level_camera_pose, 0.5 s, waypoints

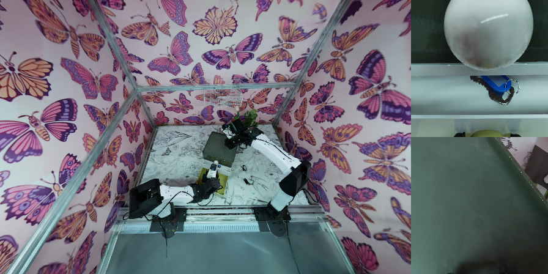R 129 655 479, -29 86 43, 83 0 56, 32. L 38 768 336, 33 41 85, 93 1 -36, 29. Camera 877, -2 77 63, 100 3 0
R532664370471586543583500556032 L510692334533541585593501464029

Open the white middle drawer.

R532666369472587541582500557031 L498693313525560576593505465024
